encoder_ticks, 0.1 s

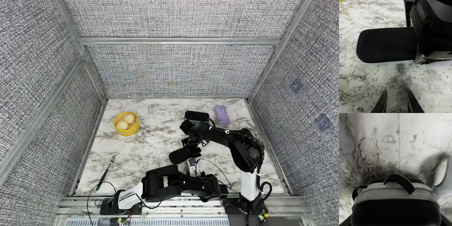R joints 38 116 79 -51 -9 105, 278 -49 22, -7 15 -99, -92 -40 0, 81. L joints -85 129 89 -67 -52 -111, 163 -42 46, 77 25 -59, 31 -95 -1, 26. Camera -123 68 887, 64 0 -77, 0 -100 0
2482,3363,2945,1473,1941,3240,81,1083,3517,3064,1285,1457,786,26

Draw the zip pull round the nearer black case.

2482,3363,2945,1473,1941,3240,73,1084,3516,3070,1286,1456,787,25
